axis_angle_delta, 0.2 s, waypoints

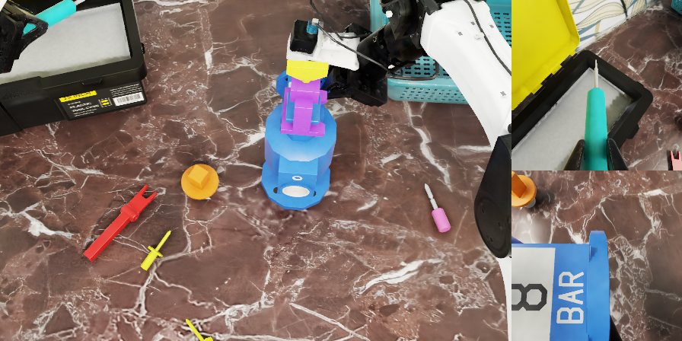R 468 -93 97, 4 56 -83, 100 -9 -2, 9. L 489 282 230, 60 -39 -70, -59 -81 -6, 20. Camera 7 -2 857, 41 1 -91, 0 -100 -1

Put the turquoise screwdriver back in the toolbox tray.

right position: 0.2 -0.4 0.0; rotation: -0.55 0.43 -0.71 0.5; gripper: 0.0
left position: 2.0 0.9 -2.0; rotation: 0.00 0.62 -0.79 7.2; gripper: 0.0
